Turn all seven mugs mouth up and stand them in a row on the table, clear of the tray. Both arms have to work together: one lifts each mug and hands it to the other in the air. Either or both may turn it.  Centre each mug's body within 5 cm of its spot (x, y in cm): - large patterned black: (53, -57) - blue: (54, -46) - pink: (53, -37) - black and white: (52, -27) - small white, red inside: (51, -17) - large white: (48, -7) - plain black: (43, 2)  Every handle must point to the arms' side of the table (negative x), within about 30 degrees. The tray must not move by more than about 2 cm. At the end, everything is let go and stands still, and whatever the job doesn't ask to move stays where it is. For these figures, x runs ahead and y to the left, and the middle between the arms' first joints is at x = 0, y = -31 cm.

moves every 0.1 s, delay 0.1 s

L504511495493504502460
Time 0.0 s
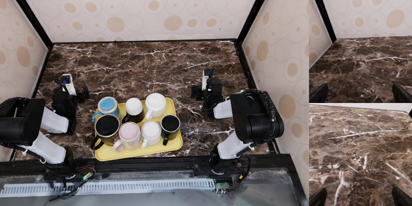C560 R561695386502550587600495500094 L407681381485519597599510513094

L508521489485507503460
L512520483482511505470
L513514478481514506489
L513511473481516507494
L514511470479518507500
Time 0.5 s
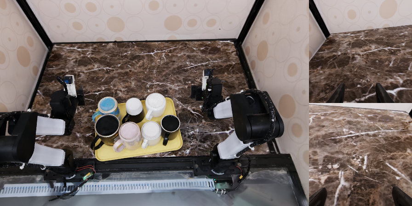C560 R561695386502550587600495500094 L410682377493530595599514503045

L518511468478520508500
L520510467477523508500
L523507464477526507500
L525506459477528506500
L530506452476533505500
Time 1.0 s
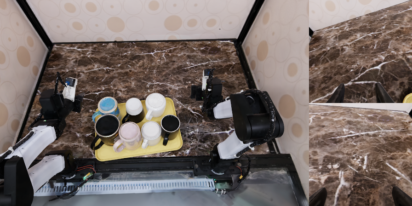C560 R561695386502550587600495500094 L416679367511548587595520477044

L533505446476537504500
L533503444478538501500
L534501442480539498500
L531505446483535495500
L529506451485532493500
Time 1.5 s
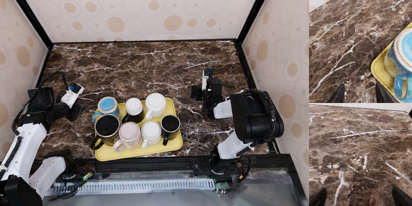C560 R561695386502550587600495500094 L424678352538567564578514439044

L524507461488525493500
L519505470490519493500
L514500480495513494500
L510496487498509495500
L508494492499506495500
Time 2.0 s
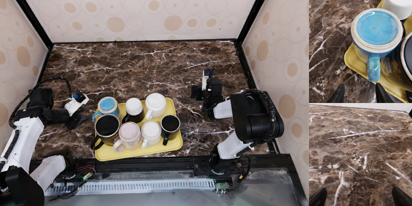C560 R561695386502550587600495500094 L430682341554572544562501421044

L507494494499504496500
L506493496499503496500
L505493496499502496500
L505493496500502496500
L504495497500502497500
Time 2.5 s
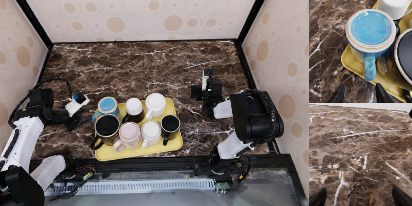C560 R561695386502550587600495500094 L431681340556572542559500420044

L503497497
L502498499
hold
hold
hold
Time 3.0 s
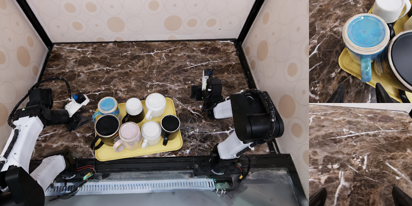C560 R561695386502550587600495500094 L432680339558570541558499419044

L503511498500500500491
L508521496500500500491
L511538498499500500495
L513549502
L508544508
L504537513502497502500
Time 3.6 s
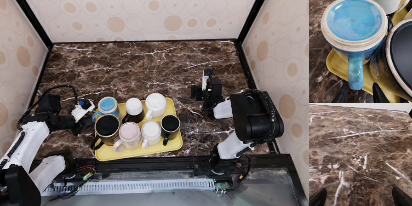C560 R561695386502550587600495500094 L436691337561570537556495417036

L499523514504496503500
L498514512505496503500
L497508509504496503500
L497508505502497503500
L497508502500498503500
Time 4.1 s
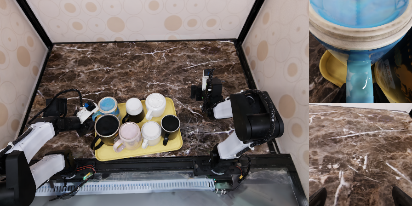C560 R561695386502550587600495500094 L438697340561568539557496418036

L497509500499498504500
L497509499499498504500
L497508498499498503500
L498506498
L499503500
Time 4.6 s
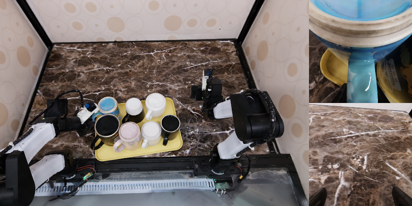C560 R561695386502550587600495500094 L437698340559570540558498418036

hold
hold
hold
hold
hold
R500500500500500500460 L500500499500500500464
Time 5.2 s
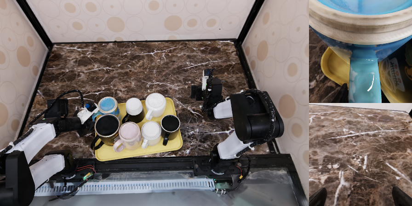C560 R561695386502550587600495500094 L437699340558570541559498419036

R500500500500500500460 L500500499500500500464
R500500500500500500471 L500500499500500500483
R500500500500500500492 L500500499500501500483
L500500499500501500483
hold
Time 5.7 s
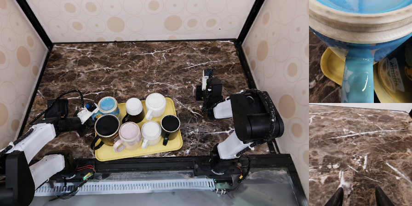C560 R561695386502550587600495500047 L437699340558571541559498419018

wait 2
R496504497497500503500 L504490501501502497490
R493507494493499507500 L508480503503503494490
R486503493491498513500 L508466507501501493490
R479495494491498518500 L507451512500499492490
R471477501493497525500 L510427528501494488490
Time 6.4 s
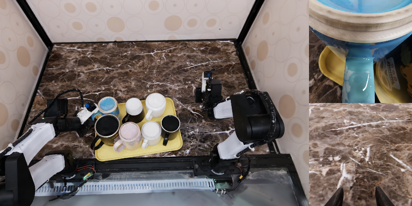C560 R560698383499557582600500501047 L437697339558571538559495419018

R464466506494496530500 L513408542502489483490
R458460506493495533500 L524410547499484476490
R455459504491495535500 L532420544494480471490
R454460501489494537500 L539440536488478466490
R454459501489494537500 L540448535486477464490
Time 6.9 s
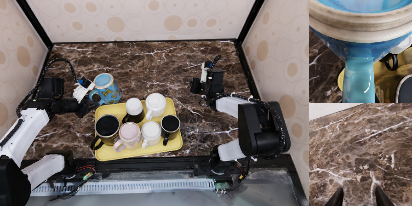C560 R548685386476557578594534503047 L442675351562566543570478432018

R454458500489494538500 L539447540488475463490
R453455500490493538500 L539442544491473463490
R453452501490493538500 L539438547493472462490
R454450502491493538500 L540436547494471461490
R455450503491492538500 L540435548493470460490
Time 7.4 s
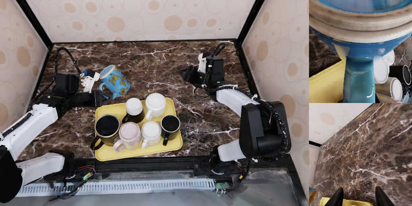C560 R534671388449550570570571501047 L456672357569558543571436471018

R455451504491492537500 L540434547493469459490
R456449506492492537500 L540432547492469459490
R456444506494492538500 L540427548493468458490
R457443506495492537500 L541422549495470458490
R459445505495492535500 L543416550497470458490
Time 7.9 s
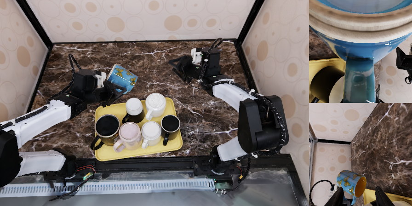C560 R519659389427532560534594491047 L469671365568553551549416521018

R463451504496493530500 L540413548501474461490
R468455503498493526500 L536414544504477464490
R475462503500495521500 L527419538508482469490
R481467504502496516500 L521424533511485474490
R487472503503497511500 L515429528514489479490
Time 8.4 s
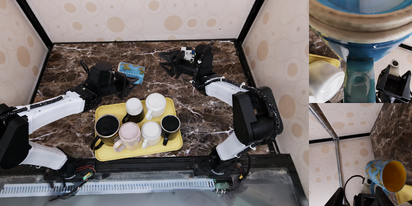C560 R507650389417514554505598481047 L481666373566547559518414548018

R490475503504497508500 L513432524516492482490
R493478502505498505500 L510433522518494484490
R494480502506498504500 L509433521520495485490
R495482502506498503500 L509433520520496486490
R495483502506498502500 L510434520521497486490
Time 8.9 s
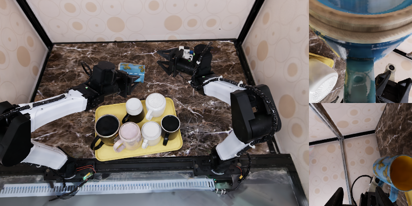C560 R505648390416509553498598480047 L483665374564547561511416553018

R495485502506498502500 L510434520521497487490
R496487501505499502500 L510437518520498487490
R497491500503499501500 L507447514517499489490
R499496500 L505462509514499491490
L503474505510500494490
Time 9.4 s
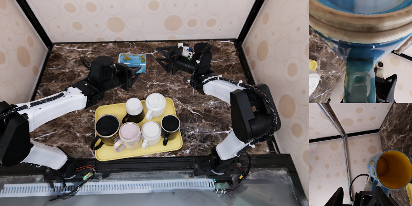C560 R504644390415505552496599484047 L485654379565535567504410544018

L501480503508500495490
L501485501506501496490
L501488500504501497490
L500493499503501499490
L500497498
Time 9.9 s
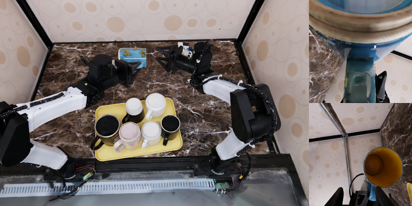C560 R504643390414505552496599485047 L485649380566528570499407538018

hold
L500502499
L500503499
L500504499
L500504499
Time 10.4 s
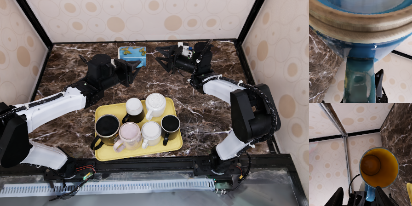C560 R504643390414505552496599485047 L485648380567526570499407536018

L500504499
L499504499
L499503500
L500504499
L500503499
L500503499
L499503500
L500503499
R489501507501500500507 L500503499
R477503514501500500508 L500503499
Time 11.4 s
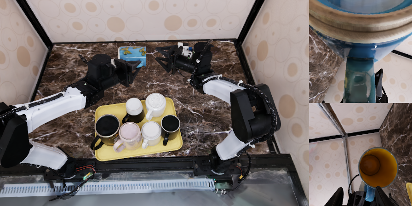C560 R504644390414505551497599484048 L485648380567526570499407536018

R466504521501500500505 L499503500
R464504523 L499503500
R470501523502503501500 L500503500
R475499522502504502500 L500502499
R484497517502504502500
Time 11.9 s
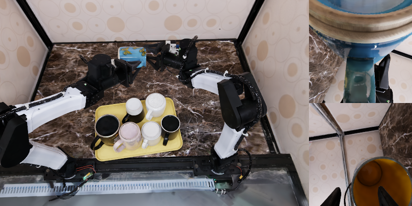C560 R491647396413507548498598483054 L485648380567527570500407536018

R490496512502503502500
R496494507502503502500
R498494505502503502500
R498495504502502502500
R498496503502502502500
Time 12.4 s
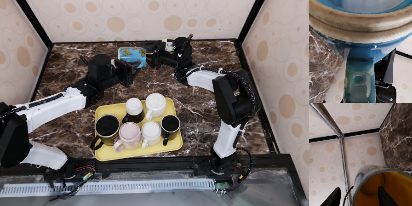C560 R488647399414507550498599483054 L485649380567527569500407537018

R498495503
R498496503
R498496502
R499497502
R500497501
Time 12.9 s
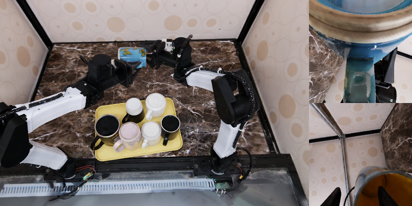C560 R488646400414505551497599484054 L485649380567527569500407537018

R500498501
hold
hold
hold
hold
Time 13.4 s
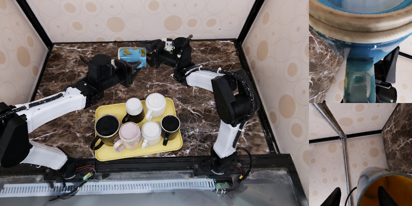C560 R488646400415504552496599485054 L485649380567527569500407537018

hold
R500501500499499500460
R500501500499499500460
R500501500499499500474
R500500499500499500494
hold
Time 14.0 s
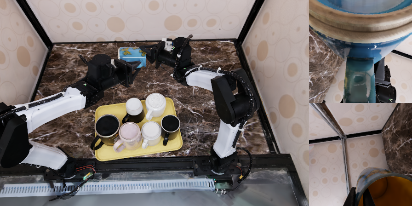C560 R487646400415504552496599485012 L485648380567527570500407537018

hold
hold
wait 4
R500487498503500502488 L496522497493499504537
R501473497507500504488 L492542494486498508537
R504478500506499502489 L484546483484500511528
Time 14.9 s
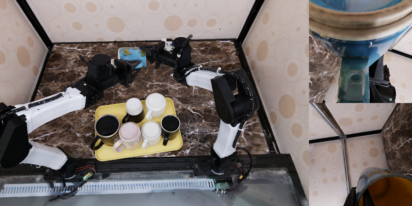C560 R487646400415505552496599485012 L485648380567527570500407536025

R506479502508498500490 L476553471482502515500
R514483510510498493490 L462554453484507523500
R522485518513498487490 L451550443487511529500
R528487525517498478490 L448550438491517537500
R530492525519497471490 L450554435492521544500
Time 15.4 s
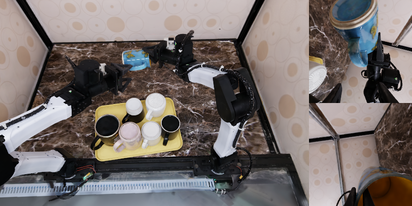C560 R490650402414513550505598483011 L477648370566532567511407534053

R530496525522495464490 L454561433493525549500
R531501525522493459490 L455564432492528551500
R535507529522493454490 L455560432494530550500
R541512532522495451490 L455554433496531549500
R545519531519495448490 L455553432496533547500
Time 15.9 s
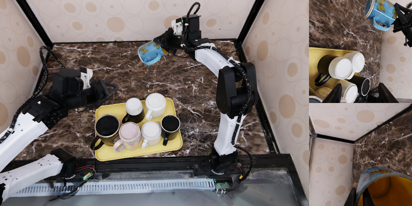C560 R502650416423536552545589505011 L462651350562554557559420511053

R547524528515496446490 L454554433496533547500
R540527523509495446490 L453556435496533546500
R535529518505495447490 L452556436497533546500
R524525514502496452490 L453557438496533545500
R513521510501496457490 L452560439495531544500
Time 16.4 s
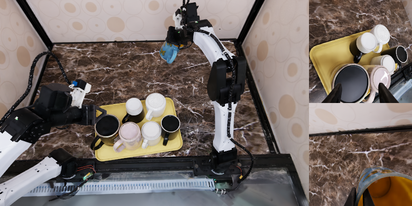C560 R517661430453568557588545519011 L451657331553571547585457469053

R501518507501496467490 L455559445493527540500
R496516506502496474490 L459553451493523536500
R501515502502498483490 L465544461492516530500
R507513502503500488490 L469538469491510526500
R510508501503501492490 L471533477490503522500
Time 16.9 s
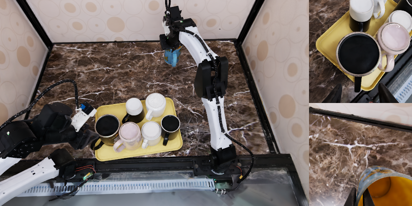C560 R516675433479583552596509526011 L444667315544581538573492432053

R509506501503502494490 L472531482489499519500
R507497503504501496490 L474528485489497517500
R505492505505501497490 L475527485489496516500
R505493504505501498490 L476526485488496516500
R505497502503501497490 L476526485488496515500
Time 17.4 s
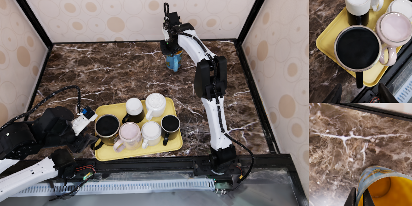C560 R517682431482586548597506525011 L443669313541583537570497429053

R505501500502501497490 L478524486488496514500
R506502498501501497490 L482519488490497512500
R505505498 L486513490492497509500
R505508496499501497490 L489508492495498506500
R506508495498501497490 L492505494497499504500
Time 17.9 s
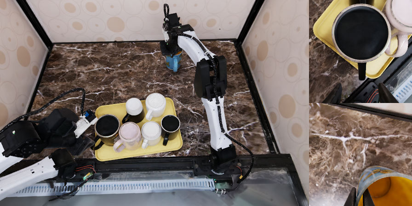C560 R517683432482585549597506525011 L439674311532589532573499431053

R506508494498501497490 L495503496
R506508494498501497490 L498501498
R506508494498501497490
R506508494498501497490
R506508493497501497490
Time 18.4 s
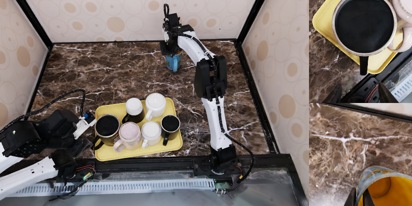C560 R517683432482585550597506525011 L437675310528591530573499432053

R506508493497501497490
R506508493497501497490
R506508493497501497490
R506508494497501497490
R506508494497501497490
R505508494497501497490
R505508494497501497490
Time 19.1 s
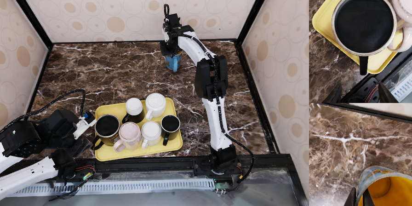C560 R517683432482584550597506525011 L437675310528591530573499432053

R505508494496501497490
R505508495496501497490
R505508495496500497490
R503506496497500498490 L504510502500500499493
R501504497 L506520503500500499493
R499502498498499500490 L509532505500499499495
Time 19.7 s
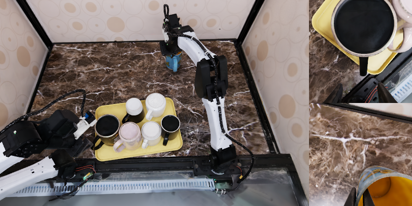C560 R517683432482584551597505525011 L437677310528591529573499432048

R498501500 L512536507
R497500501 L513530509502498497500
R497500500 L512522510503497496500
R497500501 L511510509504497495500
R497500501 L508504507503497496500
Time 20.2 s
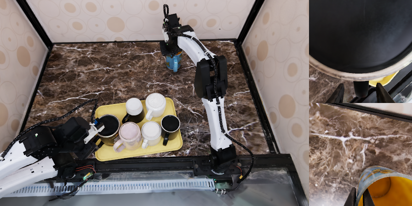C560 R517683431483585550597505525011 L440691311526592527572500431046

R497500501 L505500505502498497500
R497500501 L503499504501498497500
R498500501 L501500503
R498500501 L501500501
R498500501
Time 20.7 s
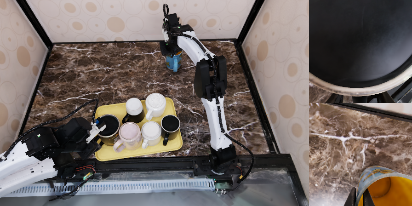C560 R517683431483585549597505525011 L441692312528591529573499431046

R497500500
R498500500
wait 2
R498500500
R498500500
hold
R498494503503500502536 L500500500500499500460
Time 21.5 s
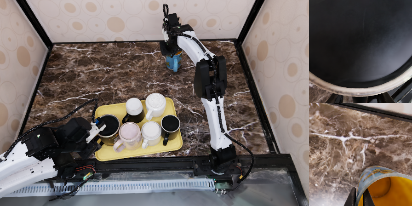C560 R517683431483585549597505525011 L441692312529591530573499432046

R497487505505500503536 L500500500500499500460
R497483505506500503526 L506488505504502497476
R498476506507501503500 L512476509507505493486
R498465506509501504500 L509465512508507493486
R498454506511501505500 L507455514508508492486
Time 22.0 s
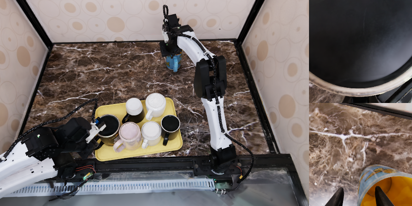C560 R517684431483586548596505526046 L441691312529591529573498432015

R498440500511501506500 L505444521509508493490
R497426495511501508500 L507438527510510493490
R493416485508503519500 L508430536509508492490
R489411479505506530500 L509425542508506490490
R487425473500508537500 L517416556505499482490
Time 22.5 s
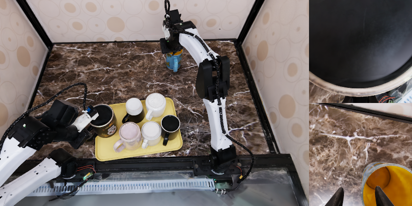C560 R516674428477584549596511526046 L437677318529591529576497435015

R490447469495509539500 L525411568503494475490
R489466470492509540500 L539422572498489466490
R486473474492509541500 L549434570494486460490
R484468477494509542500 L557451560490484456490
R483459479496509543500 L560453554490482453490
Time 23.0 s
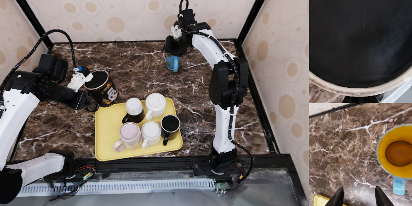C560 R516668414451578540586551507046 L442658343544587523584469456015

R484452480498508543500 L561452554491481451490
R485450480499508544500 L562449556492480450490
R486453479499508542500 L563447555493481450490
R487457477499507541500 L563447552494482451490
R488457479500506539500 L562448545494484452490
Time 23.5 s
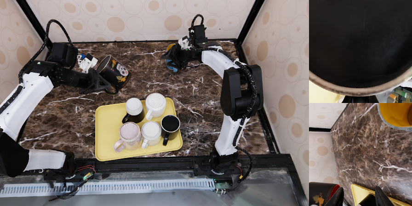C560 R514667403429560537559580485046 L455655359568569525572431496015

R490456480501506537500 L559446542495485453490
R492458482502505533500 L555445539497486455490
R494460482502504530500 L552442536499487457490
R495462484503503525500 L548442531503490462490
R496465486504503521500 L543442527506491466490
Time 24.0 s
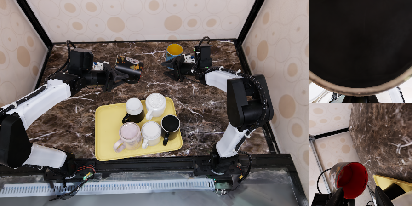C560 R511668391415535539521591464046 L474658371583544534529413540015

R497466490507502516500 L534443524510493472490
R497468493508501513500 L527445521513495477490
R498468496509500510500 L519446517517497482490
R498469497510500507500 L515447513519499485490
R498471498510499505500 L512448510521500488490
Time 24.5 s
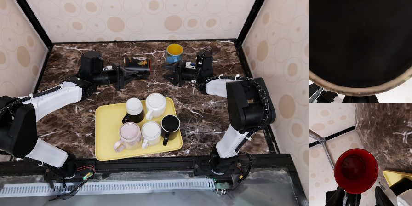C560 R511668387412526541507590458046 L482658376586532540507416554015

R498472498510499504500 L511449508522501490490
R499473498510499504500 L511450507522502491490
R499474498510499504500 L510452506522502491490
R499477498509499503500 L510452506522503492490
R499484499507500502500 L509453506522502492490
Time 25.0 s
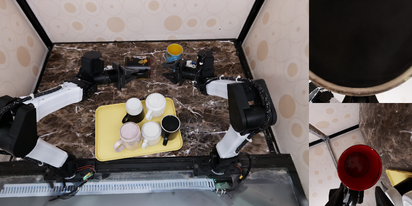C560 R511665387412522541504592460046 L483657377586530541504416554015

R500493500504500501500 L507457507520502493490
L505460507518501493490
R501502501 L503463507516501494490
R500502501 L502469505513501495490
R500503501 L502476503510501496490
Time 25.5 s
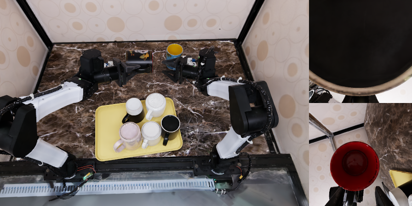C560 R511660387411517542503594467046 L485650378588522543501410544015

R500503500 L501485501507501497490
R500503501 L500492499503500498490
R500503501 L499496498
R500503501 L499499498
R500502501
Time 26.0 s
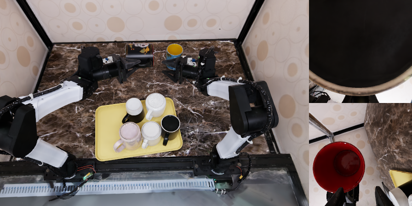C560 R511660387411517542503594467046 L486646379588516544499407537015

R500502501
R500502501 L499502499
R500502501 L500503499
R500502501 L500503500
R500502501 L500504500
R500502501 L500504500
R500502500 L500504500
L500503500
